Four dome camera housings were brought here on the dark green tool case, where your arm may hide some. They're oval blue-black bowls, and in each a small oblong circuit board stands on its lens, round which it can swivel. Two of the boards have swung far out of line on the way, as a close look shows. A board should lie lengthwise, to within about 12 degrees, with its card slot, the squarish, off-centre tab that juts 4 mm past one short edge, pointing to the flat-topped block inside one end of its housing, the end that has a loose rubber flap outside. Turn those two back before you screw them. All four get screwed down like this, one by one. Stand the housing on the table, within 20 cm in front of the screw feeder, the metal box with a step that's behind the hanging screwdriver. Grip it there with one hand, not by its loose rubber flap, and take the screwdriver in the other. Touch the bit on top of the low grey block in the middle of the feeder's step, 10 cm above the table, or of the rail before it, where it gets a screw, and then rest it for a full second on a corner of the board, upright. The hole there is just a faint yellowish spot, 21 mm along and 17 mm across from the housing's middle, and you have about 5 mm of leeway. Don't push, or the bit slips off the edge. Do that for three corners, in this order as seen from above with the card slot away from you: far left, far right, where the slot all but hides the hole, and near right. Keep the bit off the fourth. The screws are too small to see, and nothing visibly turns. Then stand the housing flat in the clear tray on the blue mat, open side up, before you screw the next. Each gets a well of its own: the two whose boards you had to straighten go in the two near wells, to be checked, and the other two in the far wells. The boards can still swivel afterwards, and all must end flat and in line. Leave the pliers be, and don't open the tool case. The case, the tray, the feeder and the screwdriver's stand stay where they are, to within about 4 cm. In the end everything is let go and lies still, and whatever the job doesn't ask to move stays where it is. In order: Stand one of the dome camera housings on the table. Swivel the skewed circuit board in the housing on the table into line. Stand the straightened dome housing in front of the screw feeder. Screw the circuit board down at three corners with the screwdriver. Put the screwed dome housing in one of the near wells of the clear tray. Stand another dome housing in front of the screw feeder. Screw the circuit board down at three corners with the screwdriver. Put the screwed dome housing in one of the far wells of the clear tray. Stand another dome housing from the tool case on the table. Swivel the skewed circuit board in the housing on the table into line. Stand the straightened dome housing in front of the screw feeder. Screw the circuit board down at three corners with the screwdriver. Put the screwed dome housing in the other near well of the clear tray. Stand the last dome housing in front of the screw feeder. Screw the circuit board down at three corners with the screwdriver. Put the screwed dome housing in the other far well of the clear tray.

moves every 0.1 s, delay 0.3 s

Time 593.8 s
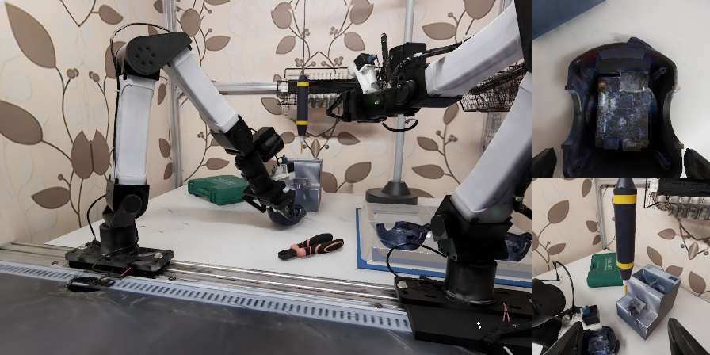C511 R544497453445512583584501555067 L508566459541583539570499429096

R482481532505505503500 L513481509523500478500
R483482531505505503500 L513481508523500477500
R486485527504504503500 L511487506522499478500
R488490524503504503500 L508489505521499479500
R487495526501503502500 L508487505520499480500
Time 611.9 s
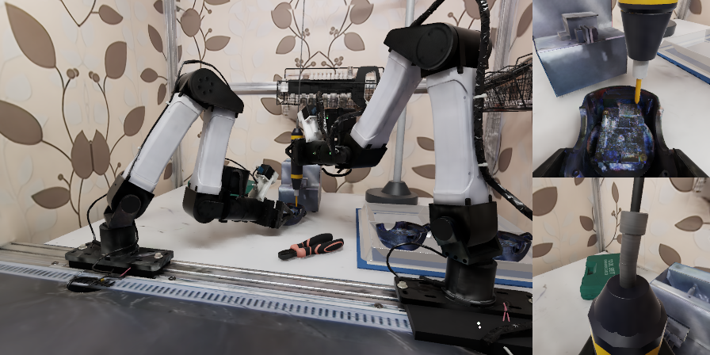C511 R518524472450505586586501550031 L510564461568526568571500429076

R500499498504500502490 L499504499
R500501498503500502490 L499504500
R500500499503500502490 L499504499
R500496499503500502490 L499504499
R500494500503500502490 L499504499
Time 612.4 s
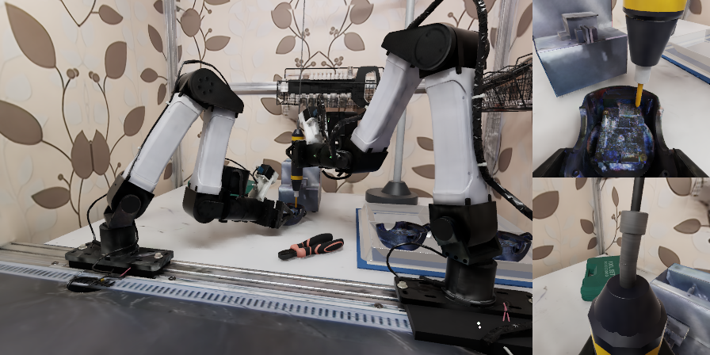C511 R518524471450502587587500550031 L510564461568526568571500429076

R500494500502500502490 L499504499
R500494500 L499504499
R500494500 L499504499
R500494500 L499504499
R500495500 L499504499
R500497500 L499504499
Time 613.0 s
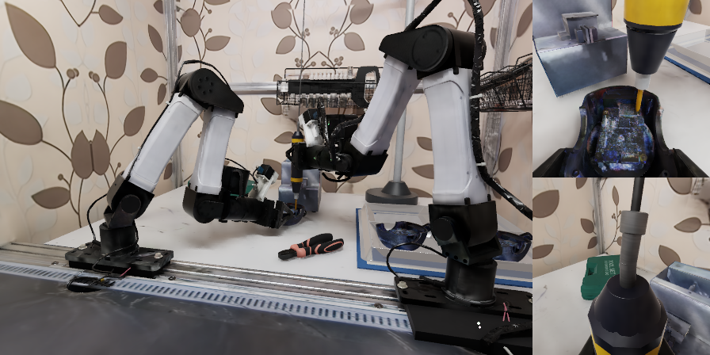C511 R518525470450502587587500550031 L510564461568526568571500429076

L499504499
L499504499
L499504499
L499504499
L499504499
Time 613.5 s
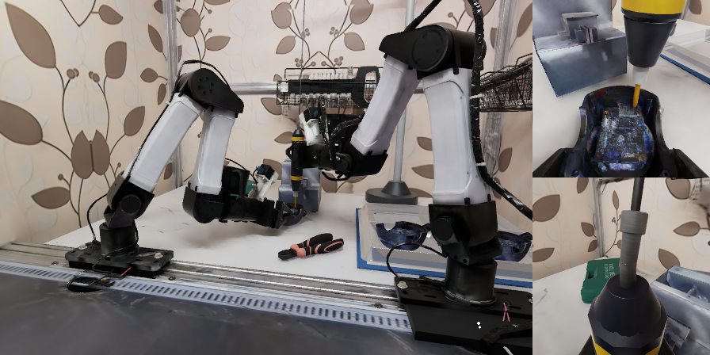C511 R518524470450500587587500550031 L510564461568526568571500429076

R500506500498500499490 L499504499
R500512500495500498490 L499504499
R500513500495500497490 L499504499
R500515500494500497490 L499504499
R500514500495500497490 L499504499
R500513500495500497490 L499504499
R500513500495500497490 L499504499
R500514500495500497490 L499504499
R500513500495500497490 L499504499
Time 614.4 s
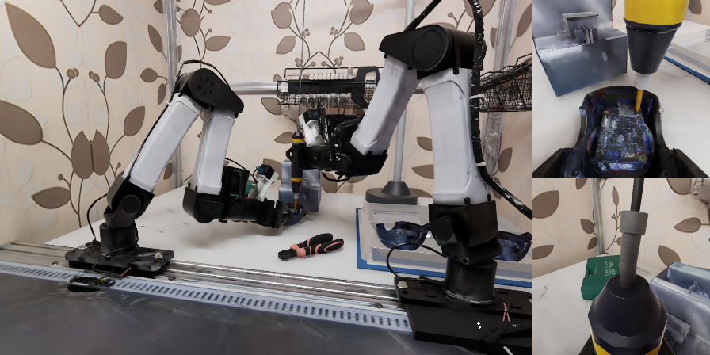C511 R518525470450502587587501550031 L510564461568526568571500429076

R500514500495500497490 L499504499
R500513500495500497490 L499504499
R500512500496500497490 L499504499
R500513500495500497490 L499504499
R500514500495500497490 L499504500
R500513500495500497490 L499504499
R500511500496500497490 L499504500
R500510500496500498490 L499504500
R499509500496500498490 L499504499
R500489503500500500490 L499504499
R501469506503500501490 L499504500
R503454521 L499504500
R507439536 L499504499
R510437550502500501490 L499504499
R515444557499500500490 L499504499
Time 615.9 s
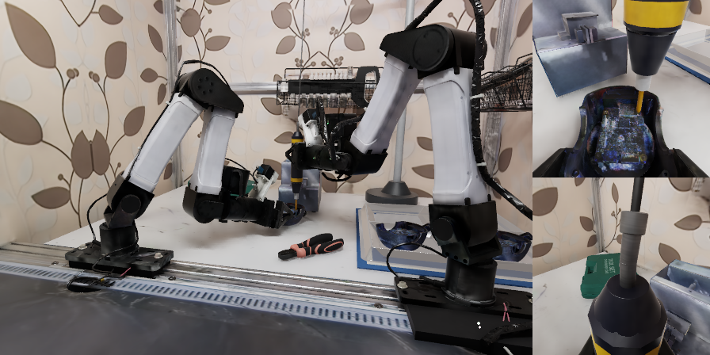C511 R518524471450503587587501550031 L510564461568526568571500429076

R512468554497498499490 L499504499
R509494550495497498490 L499504499
R506514541493497497490 L499504499
R504528530492497497490 L499504499
R504532522494498498490 L499504499
